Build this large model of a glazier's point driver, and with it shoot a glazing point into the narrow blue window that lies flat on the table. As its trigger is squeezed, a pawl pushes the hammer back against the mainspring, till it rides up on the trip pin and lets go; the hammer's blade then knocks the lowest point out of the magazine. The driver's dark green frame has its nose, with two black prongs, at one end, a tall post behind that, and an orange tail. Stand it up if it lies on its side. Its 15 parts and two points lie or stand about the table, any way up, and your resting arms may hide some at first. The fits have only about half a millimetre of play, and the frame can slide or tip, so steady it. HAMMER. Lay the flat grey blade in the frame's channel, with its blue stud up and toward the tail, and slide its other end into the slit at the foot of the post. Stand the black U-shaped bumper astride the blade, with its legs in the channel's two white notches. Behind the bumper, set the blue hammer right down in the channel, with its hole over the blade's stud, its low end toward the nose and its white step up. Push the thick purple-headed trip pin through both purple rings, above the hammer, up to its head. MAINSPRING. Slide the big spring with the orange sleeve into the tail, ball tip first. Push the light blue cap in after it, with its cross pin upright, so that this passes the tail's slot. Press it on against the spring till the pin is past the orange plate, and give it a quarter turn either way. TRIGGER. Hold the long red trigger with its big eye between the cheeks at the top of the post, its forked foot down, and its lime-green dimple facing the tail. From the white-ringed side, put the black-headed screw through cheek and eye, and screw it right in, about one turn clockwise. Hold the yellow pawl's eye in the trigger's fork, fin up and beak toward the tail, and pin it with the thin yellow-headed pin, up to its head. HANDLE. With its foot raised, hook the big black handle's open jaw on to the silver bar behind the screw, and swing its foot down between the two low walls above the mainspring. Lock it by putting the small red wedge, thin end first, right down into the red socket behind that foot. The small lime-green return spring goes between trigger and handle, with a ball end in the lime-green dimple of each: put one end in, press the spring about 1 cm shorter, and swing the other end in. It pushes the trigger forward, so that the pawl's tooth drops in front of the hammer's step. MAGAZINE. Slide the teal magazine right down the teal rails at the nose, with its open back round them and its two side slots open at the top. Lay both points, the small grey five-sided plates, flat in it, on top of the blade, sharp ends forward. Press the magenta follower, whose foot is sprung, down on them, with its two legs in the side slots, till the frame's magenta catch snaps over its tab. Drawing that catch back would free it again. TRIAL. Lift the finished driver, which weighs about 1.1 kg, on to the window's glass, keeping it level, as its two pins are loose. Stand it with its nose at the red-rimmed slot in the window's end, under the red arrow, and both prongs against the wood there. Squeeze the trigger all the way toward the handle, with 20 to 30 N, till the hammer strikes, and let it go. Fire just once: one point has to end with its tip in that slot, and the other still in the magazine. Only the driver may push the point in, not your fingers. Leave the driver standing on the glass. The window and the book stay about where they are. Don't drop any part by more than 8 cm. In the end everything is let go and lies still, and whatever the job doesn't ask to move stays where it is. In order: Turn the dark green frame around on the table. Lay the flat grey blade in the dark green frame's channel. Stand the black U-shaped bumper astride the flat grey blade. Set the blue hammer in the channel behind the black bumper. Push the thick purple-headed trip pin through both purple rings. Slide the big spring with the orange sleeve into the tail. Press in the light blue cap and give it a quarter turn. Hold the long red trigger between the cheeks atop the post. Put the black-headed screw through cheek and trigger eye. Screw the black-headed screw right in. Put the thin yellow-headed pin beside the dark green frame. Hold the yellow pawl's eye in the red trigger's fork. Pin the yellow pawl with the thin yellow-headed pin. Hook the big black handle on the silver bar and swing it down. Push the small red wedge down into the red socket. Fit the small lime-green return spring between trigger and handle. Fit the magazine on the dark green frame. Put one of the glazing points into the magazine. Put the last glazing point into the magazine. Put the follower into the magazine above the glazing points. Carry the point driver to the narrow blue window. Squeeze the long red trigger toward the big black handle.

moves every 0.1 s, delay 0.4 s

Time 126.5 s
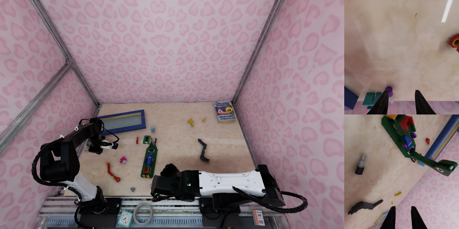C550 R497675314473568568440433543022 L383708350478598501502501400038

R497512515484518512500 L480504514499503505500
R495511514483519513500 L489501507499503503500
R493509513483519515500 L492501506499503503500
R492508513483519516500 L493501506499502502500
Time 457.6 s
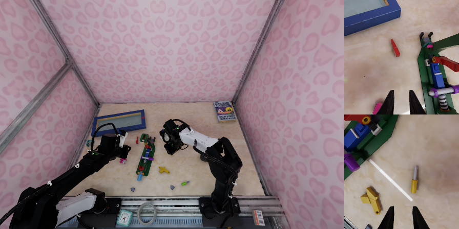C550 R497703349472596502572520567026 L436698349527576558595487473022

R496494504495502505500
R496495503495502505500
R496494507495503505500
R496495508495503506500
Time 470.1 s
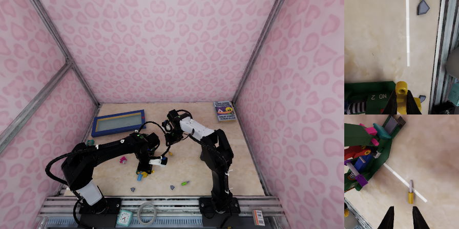C550 R495701357462592493575535556026 L468704315517594470501469405014

L491484494493488494490
R497494494503497499500 L491483494493488494490
R495489488505493498500 L490483493492488495490
R493478479509488496500 L489483492492488495490
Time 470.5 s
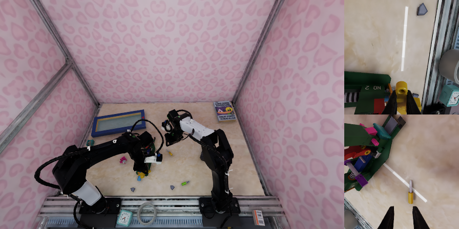C550 R495701357462592493575535556026 L464702314525591468512464407014

R491466473512484496500 L490483492492489495490
R493463476512485497500 L493485492493492496490
R496460477513485497506 L493485492493491496490
R497461476514484495506 L492485492492490495490
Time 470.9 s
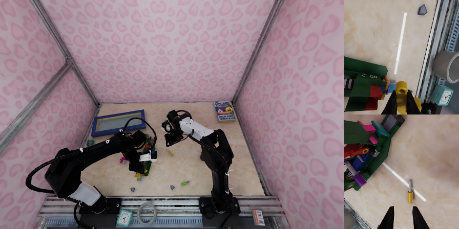C550 R494702356465593492574532559026 L459699313532589466523458412014

R498467480512486495500 L492486492493491495490
R494463477514484496500 L490484491492489495490
R492459477516482496500 L487483490491488495490
R490461476518480495506 L482481489488484494490
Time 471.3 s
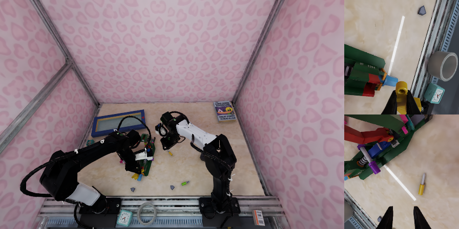C550 R491694348469595496565524572030 L456698313536586464529453417014

R486463475520479495506 L479479488487482494490
R487469477520479495500 L477478486485480493490
R487472480520479494500 L476478484485480493490
R487472482520479495500 L477478484484481493490
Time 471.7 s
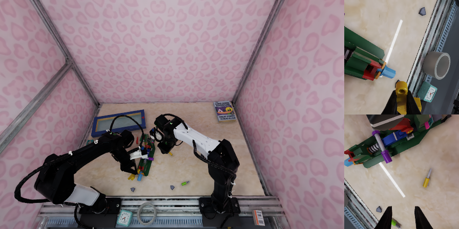C550 R488686339476597502550511586034 L450696311544582463540446426014

R486471483520480495500 L480478484484482492490
R486471482520480496500 L494485487481485493490
R485470482520479496500 L508492489479487494490
R485470482520479496500 L522500494476488495490
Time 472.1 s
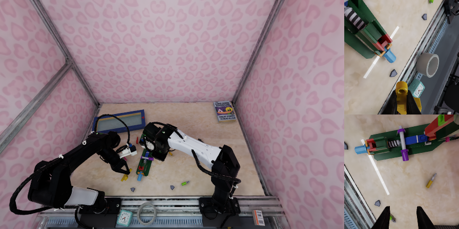C550 R483682330482598512528494596037 L441692310555576465555436447014

R485470482520480496500 L529506500474487497490
R485472482520480496500 L528506504478488497490
R485474482520480495500 L525504507483489498490
R485476483520480495500 L517499506489491498490
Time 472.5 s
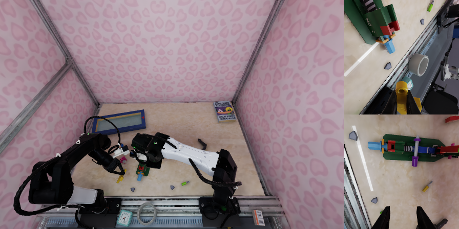C550 R477678321484596522504478597037 L439692308563567462559426469014

R484478484519480494500 L512495504494494498490
R481487486519480493500 L508494502496496497490
R479494487519480493500 L507493501497498497490
R476504489520479493500 L506493500497499497490
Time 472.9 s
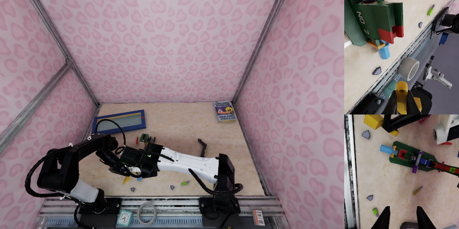C550 R471672313482592534481463591037 L445695309567560455561422488014

R471509490520479495500 L505493499497499498490
R468514491520479496500 L504494499
R469516493519480496500 L503494500
R475510496515485498500 L502495500
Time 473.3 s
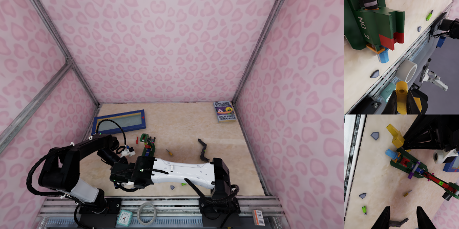C550 R466672306481588543458453577037 L446695309568559456561422491014

R477505498514487500500 L501496500
R479502498513489501500 L500498500
R480503497512490500500
R482504496510491500500
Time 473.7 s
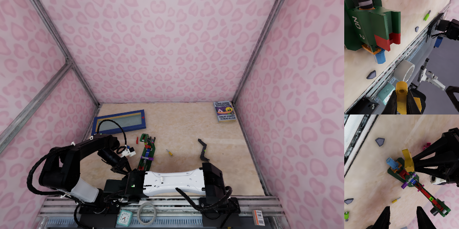C550 R458680302477583551439447559037 L447694309570557456560421493014

R486503498509493500500
R490499500508496501500
R491498500507496501500
R490499499507496501500
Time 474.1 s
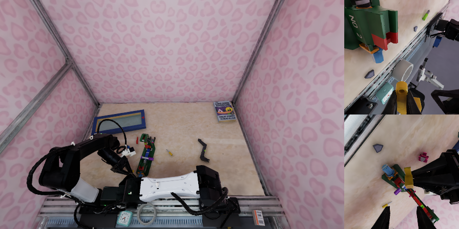C550 R453683300473579555432444548037 L447694309570556456560420494014

R490501498507495500500
R490502497507495500500
R492501498507496500500
R494498499506498501500
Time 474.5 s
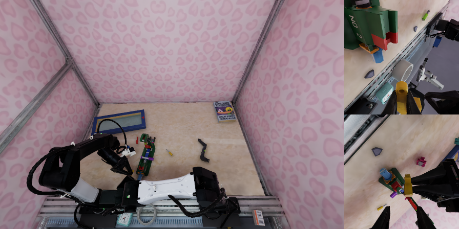C550 R451684300471578556429443542037 L447694309570556456560420493014

R496496501505499502500
R497495501504500502500
R497496501504500502500
R497495501504500502500
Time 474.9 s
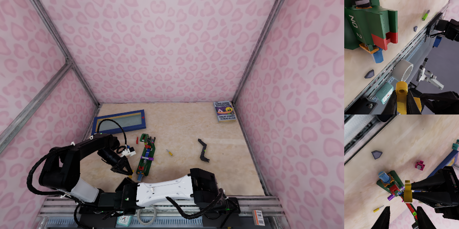C550 R450685298470576557427443537037 L447694309570556456560420493014

R497495501503500502500
R499497501
hold
hold
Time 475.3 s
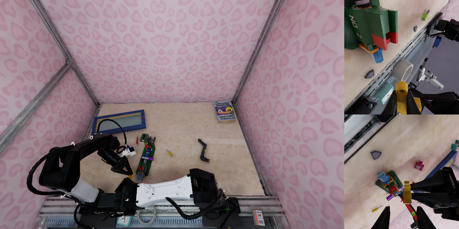C550 R449685299469575558427442536037 L447694309570556456560420493014

hold
hold
hold
R500499502
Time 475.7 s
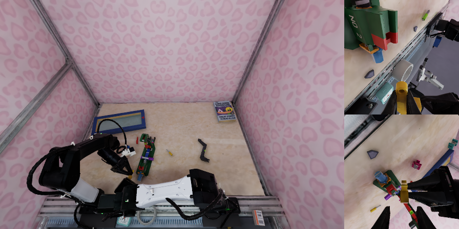C550 R449685299468574560427441535037 L447694309570556456560420493014

R499500504
R498502506
R497504507
R496506507
R496507508
R497507508
R497509507
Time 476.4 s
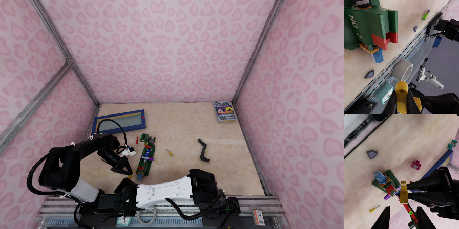C550 R448685299468573560427440534037 L447694309570556456560420493014

R496511507
R497510506
R497510505
R498509504
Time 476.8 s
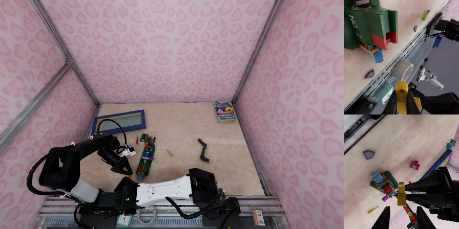C550 R447685301467573560428439533037 L447694309570556456560420493014

R498508503
R499508503
R499508503
R499508503
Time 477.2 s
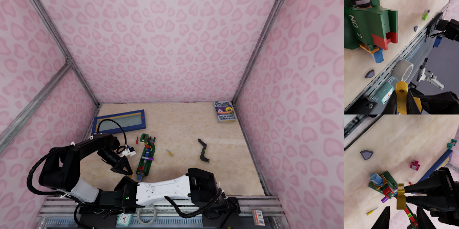C550 R447686302467573560428439533037 L447694309570556455560421493014

R500507502
R500505500
R500502498
hold
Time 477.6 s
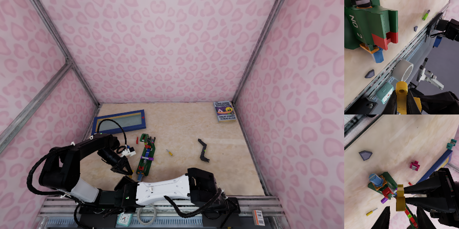C550 R447687302467573560428439534037 L447694309570556455560421493014

hold
hold
hold
hold
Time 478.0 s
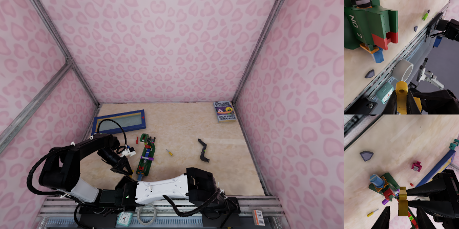C550 R447689303468574559427441534037 L447694309570556455560421493014

R500499500500500500462
R500499500500500500462
R500499500500500500484
R500499500500500500488
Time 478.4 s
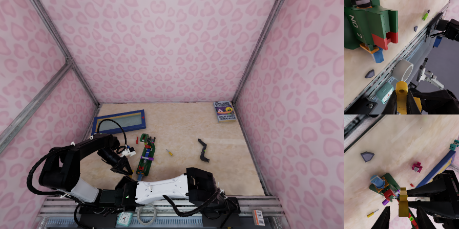C550 R447689302468574559427441535037 L447694309570556455560421493014

R500499500500500500488
R500500500500500500488
hold
hold
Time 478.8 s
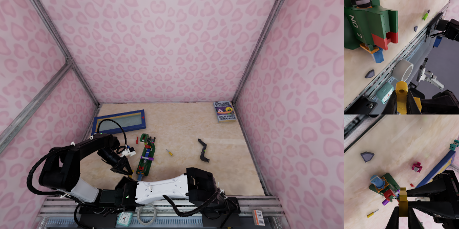C550 R447689302468574559427441534013 L447694309570556455560421493014

hold
hold
L500500501501500500514
L500500501501500500514
L500500500501500500512
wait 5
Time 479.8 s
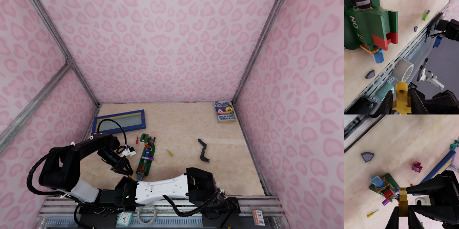C550 R447689302468574559427441534013 L447694309570557456560420493026

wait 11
R506499501497501500490
R512499501494502501490
R527499501487503501490
R539494501480504503490
R531486500483504506490
R531482498481504508490
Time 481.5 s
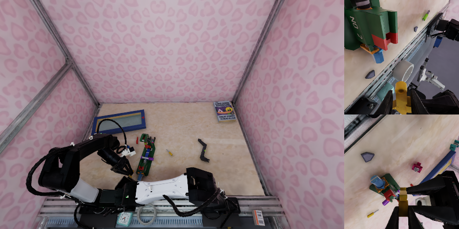C550 R447689302468575558427441535013 L447694309570557456560421492026

R533487495478504508490
R529494493481502505490
R531492495479503505490
R533492493477503506490
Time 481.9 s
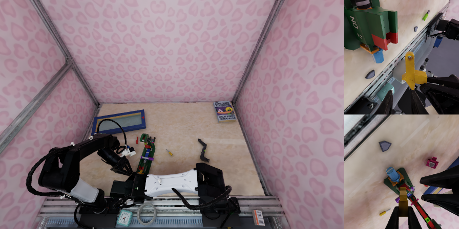C550 R458689305470583548429447547013 L447694309570557456560421492026

R529494492481502505490
R532492496480503505490
R532491498478502507490
R530493509479501508490
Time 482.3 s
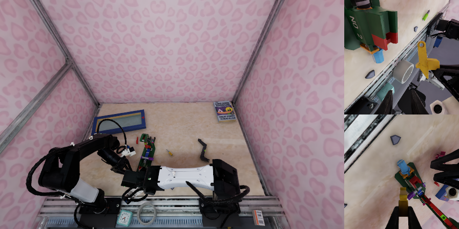C550 R468689305469589533433455559013 L447694309570557456560421492026

R525491521483501509490
R514490522486498510490
R508491523488496510490
R506491526490495511490
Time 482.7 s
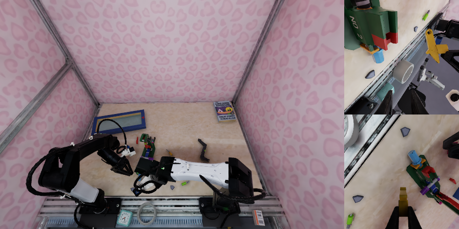C550 R478688308468592521439463570013 L447694309569557456560421492026

R504489529491495511490
R498490520493495510490
R495488521494494511490
R496487524494495512490
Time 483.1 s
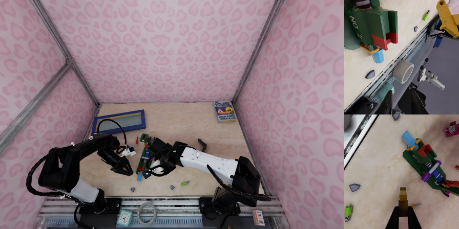C550 R486687322462592511446469578013 L447694309569557456560421492026

R497485532493496513490
R498486526494497511490
R497486523494496511490
R498486523493496511490
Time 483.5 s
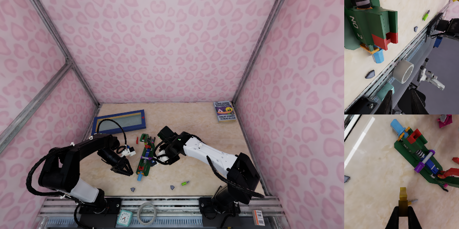C550 R489687332457590506449470580013 L447694309569557456560421493026

R499486530492496512490
R500488523493497511490
R500488520493496511490
R498487516493496511490
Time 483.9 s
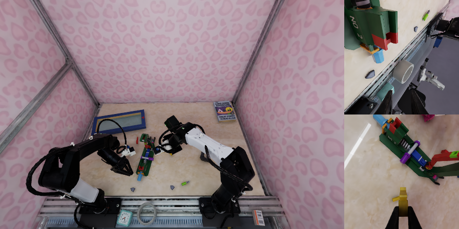C550 R491686343451587504452470583013 L447694309569557456560421493026

R497485519493497511490
R499487517493498510490
R499489511493497509490
R496489502494497508490
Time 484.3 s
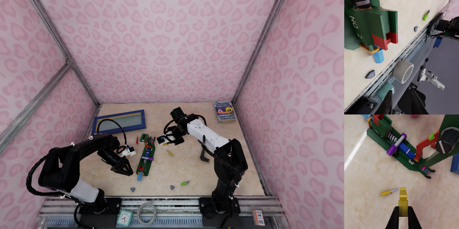C550 R493685355445584500456471585013 L447694309569557456560421493026

R495490500494497508490
R495489500495497507490
R496489503495498507490
R497490503495498507490
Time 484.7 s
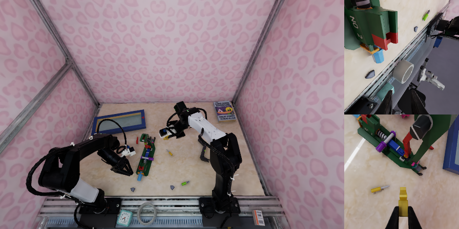C550 R494684363441581499458471586013 L447694309569557456560421493026

R497491502495498507490
R496490501495498507490
R495490501495498507490
R495490498496498506490
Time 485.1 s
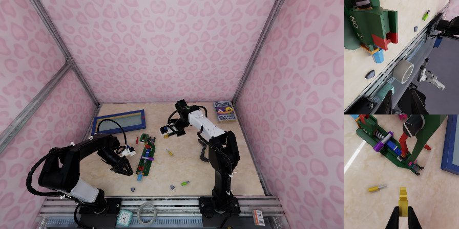C550 R495683365440580497458472586013 L447694309569557456560421493026

R495491495496498506490
R495491494496499506490
R495491494496499505490
R495491494496499505490
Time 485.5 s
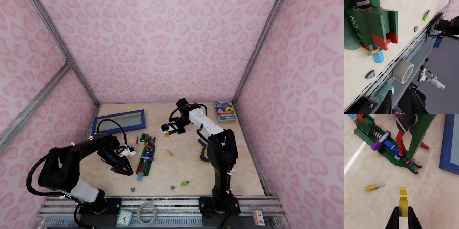C550 R495683367439579496459472587013 L447694309569557456560421493026

R495491494496499505490
R495492495497499505490
R497495497498499504490
R498497498
hold
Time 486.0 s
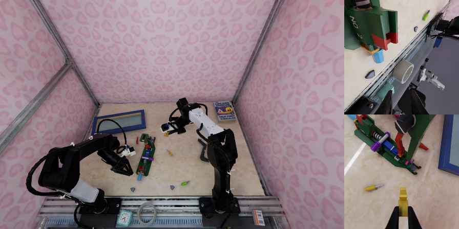C550 R495682367437578495459472587013 L447694309569557456560421493026

hold
hold
hold
hold
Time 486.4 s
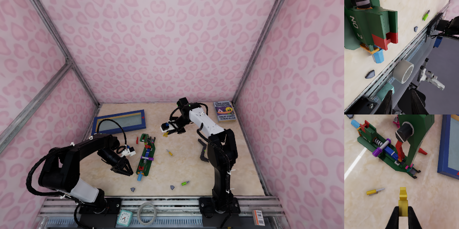C550 R494681366435575493459473587013 L447694309569557456560421493026

L498498502
L496497504499499500500
L492494506
L489490508
L486488509
L486487507
L487488504499503499500
L489487501499505499500
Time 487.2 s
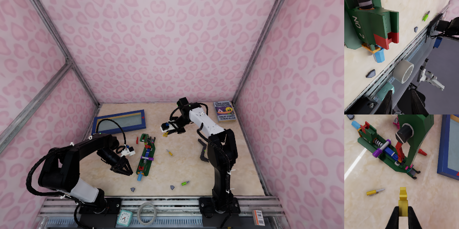C550 R494681366434575493459472587013 L446693311570557458561421493026

L496488493503510500500
L503488486506515501500
L509488480509520501500
L512486478512522501500
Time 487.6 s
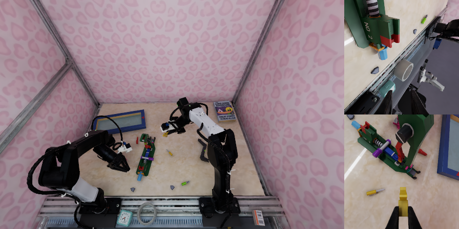C550 R494681366434575493459472587013 L442690313570558458560421491026

L512486478514523501500
L512487479514522501500
L512488480514522501505
L512488481514522501505
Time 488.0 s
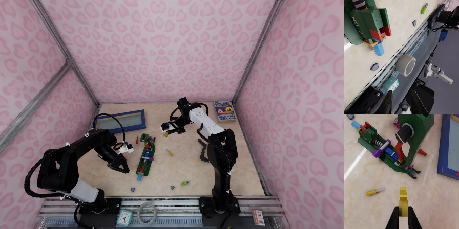C550 R494681366434575493459472587013 L444688309563562453559422478026

L513489482515521501500
L513489483515521501500
L513489485516520501500
L515490488516519501500
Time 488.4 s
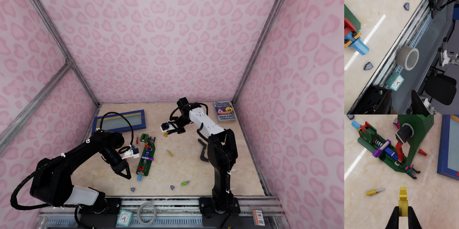C550 R494681366434575493459472587013 L448685301551569449551428453029

L516490489517518501500
L517491489517518501500
L518492493518518500500
L520493497518518500500
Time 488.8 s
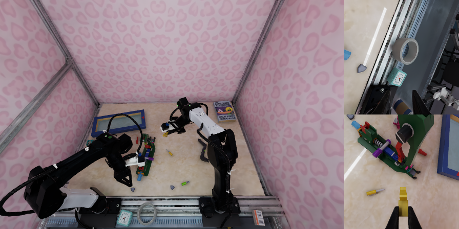C550 R494681366434575493459472587013 L452681292535578448534438430030

L524501513518518501500
L527508527517518503500
L530516539517518505500
L530519543517520505500
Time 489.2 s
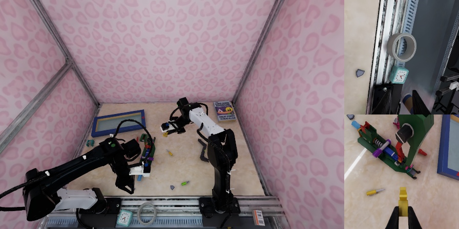C550 R494681366434575493459472587013 L456679286522586453517450415030

L523513534514517502500
L523513535514518501500
L524514536514519502500
L523512532513517502500
